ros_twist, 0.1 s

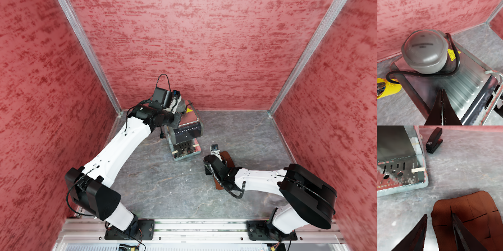R 306 -67 56, 73 11 -67, 16 -99 2, 40. L 409 117 288, 62 -28 -73, -41 -91 0, 0. Camera -53 59 798, 64 0 -77, 0 -100 1

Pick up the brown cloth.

right_twist: {linear: {x: -0.041, y: 0.050, z: -0.020}, angular: {x: -0.09, y: 0.08, z: 0.65}}
right_gripper: {position: 0.040}
left_twist: {linear: {x: 0.000, y: 0.000, z: 0.000}, angular: {x: 0.00, y: 0.00, z: 0.00}}
left_gripper: {position: 0.000}
